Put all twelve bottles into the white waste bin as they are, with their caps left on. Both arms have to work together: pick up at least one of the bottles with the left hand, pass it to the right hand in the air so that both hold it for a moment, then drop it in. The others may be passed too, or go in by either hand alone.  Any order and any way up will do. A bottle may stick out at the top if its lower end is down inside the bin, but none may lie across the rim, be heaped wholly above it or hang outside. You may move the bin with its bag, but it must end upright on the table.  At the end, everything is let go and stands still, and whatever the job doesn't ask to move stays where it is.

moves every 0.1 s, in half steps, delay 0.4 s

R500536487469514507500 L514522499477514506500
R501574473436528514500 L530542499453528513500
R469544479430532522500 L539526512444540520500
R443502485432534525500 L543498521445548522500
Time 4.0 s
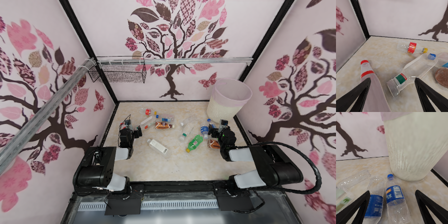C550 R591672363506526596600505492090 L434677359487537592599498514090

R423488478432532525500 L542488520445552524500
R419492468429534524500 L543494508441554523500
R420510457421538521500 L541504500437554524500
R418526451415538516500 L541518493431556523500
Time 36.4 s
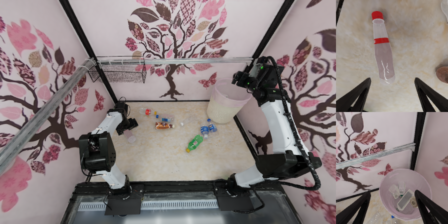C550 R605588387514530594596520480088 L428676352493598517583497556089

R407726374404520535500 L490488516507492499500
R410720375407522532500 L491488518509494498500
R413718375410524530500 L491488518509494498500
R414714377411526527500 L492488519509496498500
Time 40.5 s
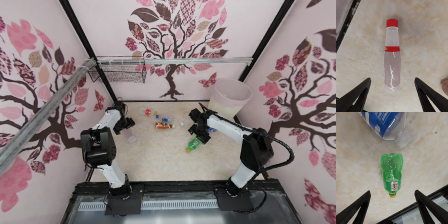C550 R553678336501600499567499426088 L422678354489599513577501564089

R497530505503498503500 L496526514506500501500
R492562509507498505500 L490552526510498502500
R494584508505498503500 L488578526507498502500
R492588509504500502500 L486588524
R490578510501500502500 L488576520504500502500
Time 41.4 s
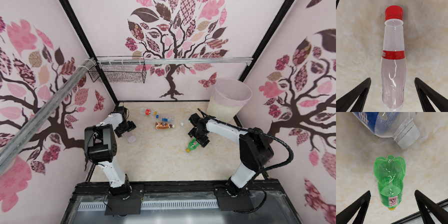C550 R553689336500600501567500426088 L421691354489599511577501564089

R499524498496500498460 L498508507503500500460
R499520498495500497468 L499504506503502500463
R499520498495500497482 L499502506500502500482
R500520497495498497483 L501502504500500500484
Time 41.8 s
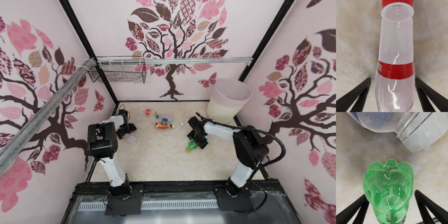C550 R553696336500600501567500426080 L420698355489599511576502565080

R500520497493500498483 L501502504500500500484
R500518497 L501502504500502500484
R500518497
R500518497
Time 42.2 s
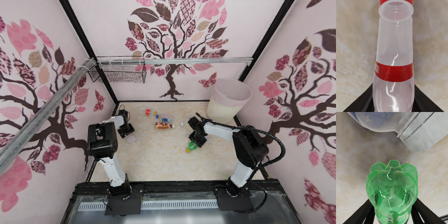C550 R553696336500600501568501426057 L420698356488599512576501565051

R500518497
R500518497
R500518497
R500518497
R500518497
R500518497
R508484491492494494490 L512470493498502494490
R516450484488490489490 L521438485494504489490
R518398503501478492490 L554398500510516481490
R516356526517468496490 L585362518528524474490
R524326545534460500490 L618348524547536469490
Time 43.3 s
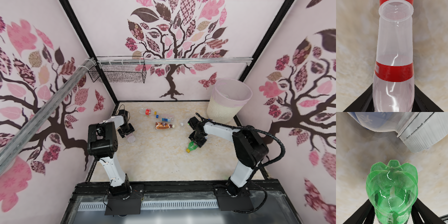C550 R553696336500600501568500426057 L420698356489599512577501564051

R530318556544456500490 L645348531556544464490
R548326564547458497490 L655368528558548463490
R557338570547460495490 L657392521554550461490
R563342573549462491490 L655404518554552461490
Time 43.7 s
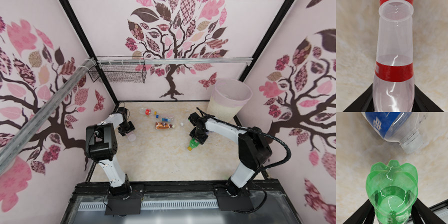C550 R553683338502600505574502433057 L426689357497599516580493559051

R562340576552462488490 L654400521558552460490
R563336580554464487490 L654388521559554459490
R565334582554466484490 L656376522563554456490
R569334583554470481490 L657370521563556456490
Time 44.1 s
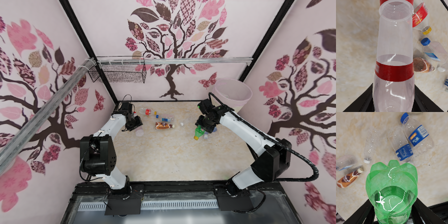C550 R559656350497595530584518449057 L448672360520591537588467534051

R567338582553470480490 L655366515563556456490
R566346586551470477490 L654360511563558456490
R562356591549470475490 L651354508561558455490
R560364598551468471490 L651350508561560455490
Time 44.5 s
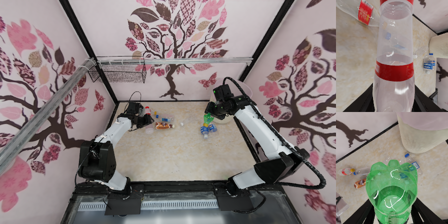C550 R570631363496584554591525467057 L471662363546575547585447503051

R560362601554466468490 L651344508561562455490
R565378623559464467490 L649340505560562453490
R567394644563464466490 L645336497560562453490
R565460646556466470490 L643332491558564455490
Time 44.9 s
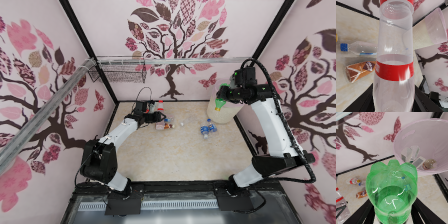C550 R582606375499567574596522482057 L493650364571554546569435469051

R557510642550466472490 L638332485557564456490
R541552601538470479490 L631344483554562458490
R530556568534474485490 L622362478550558464490
R514526535531480490490 L603394480541550471490
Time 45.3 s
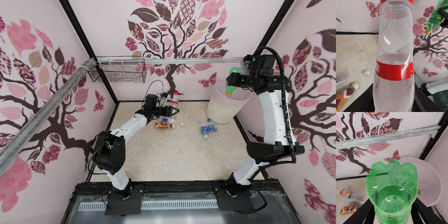C550 R596591392499548587599510495057 L516635367590529531543435438051

R505474512533484493490 L587420480532542476490
R495414504539486494533 L561454483521532485490
R493396501537488495533 L544478487512522490490
R477418491532482505525 L521480485508514494490
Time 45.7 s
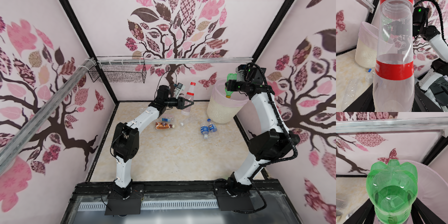C550 R605613406495548587600503504057 L538619370599507508511447416051

R459448482524476514500 L507472484508510494490
R437460458522466523500 L500460482509506492490
R418456441521460532500 L498454481509506492490
R395440416527452540500 L499454483509504492490
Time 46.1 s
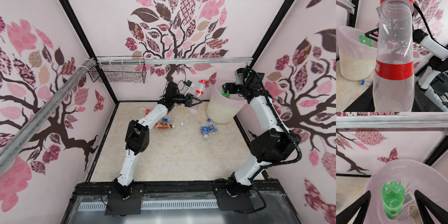C550 R605613406492543590600501508087 L550618371600501494496453412051

R377424401531446544500 L499456483511504494490
R369424388535440549500 L497458484511504494490
R369428382536434550500 L499466486509504495490
R381446378534432547500 L498474488506502495490
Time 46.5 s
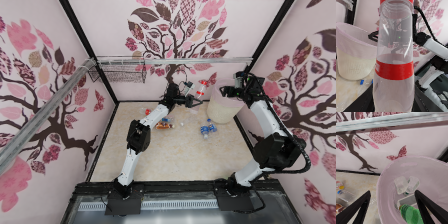C550 R598616400477540589597512520088 L550619371600501493494452413051

R394456377532430546500 L498480491
R409470386530434540500 L498482494
R418478394528436534500 L496488495
R415482428525448524500 L495490497
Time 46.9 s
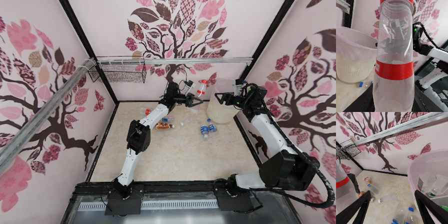C550 R581614382450524583585532542088 L550616370600500491492455411051

R409484458521458516500 L496492498
R404482484519468510500
R409492505512476505500 L498506501
R426500520507486502500 L500512503
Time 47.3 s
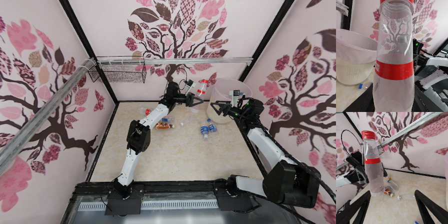C550 R569618367426507567563546563088 L551614369600498490491456411051

R439494530507496502500 L500510503
R450480528510498502500 L500506503
R451474522511496501500
R469472515511496501460
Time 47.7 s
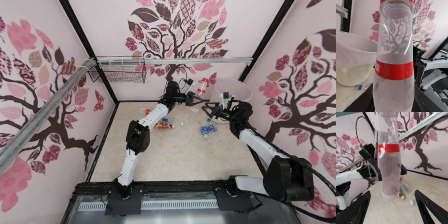C550 R553620364415501553548547574088 L550613368600498490490457410051

R485474510511498501460
R496476508511500501462
R498474504513498503482 L500504503
R498474504513496503484
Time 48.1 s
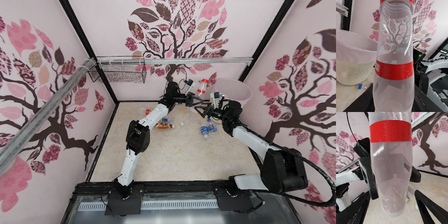C550 R544622367414503551545549575080 L550614368600498490491456411051

R498474504513496503484
R497474503511496501484
R497474500511498501490
R499476498511498501490 L502504499
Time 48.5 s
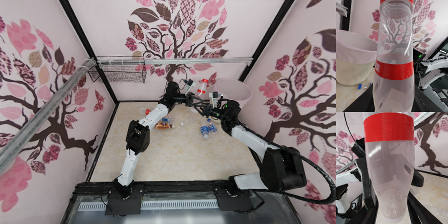C550 R543622367414503551546549574051 L550613368599498490490456411051

R500478500510500502490 L503504497
R500478500508500501490 L503506497
R499480498508500501490 L502506499
R500482500508500501490 L503508500
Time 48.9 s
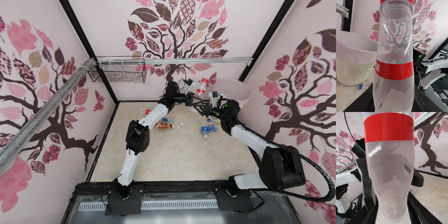C550 R543622368414502551545548575051 L550613369600498491491457410051

R502486499506500501490 L503512500
R502488499 L503512500495502504490
R499488498 L503512500495502504490
R499488498 L503512500
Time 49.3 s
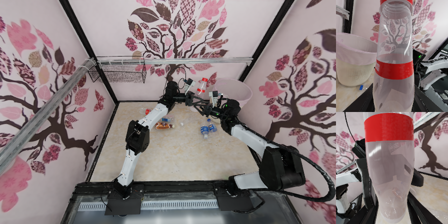C550 R542621368414501551545547576051 L550612369600497492491458410051

R500490500 L503514500495502504490
R502490499 L503514500495502504490
R502492499 L503514500
R502494499 L503516500
R499494498 L503516500
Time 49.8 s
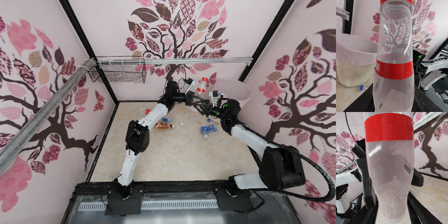C550 R542620368414501551545547576051 L550611369600497492491459409051

R499494498 L503516500
R499496498 L503516500
R502496499 L503516500
R502496499 L503514500496502501540
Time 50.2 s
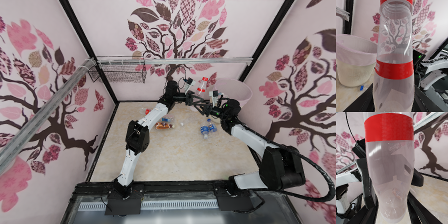C550 R542620368414501550545546576051 L550611369600497492491459409051

R502496499 L503514500496502501540
R515508496496502498490 L484528500497504503528
R533526499483510496490 L469538494501508504500
R571508511481526492490 L430570503506498516500
R611478525485544491490 L395592511512490527500
R642438541494558489490 L387598505523484541500
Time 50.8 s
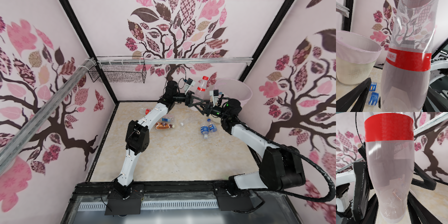C550 R542618367413498549543543579051 L549612369600499491491455411089

R652434549491564486490 L388580502538478549500
R649482564473564486490 L397538494554482554500
R650528579457566486490 L405516485562488560500
R653554589451566488490 L407522494563496567500
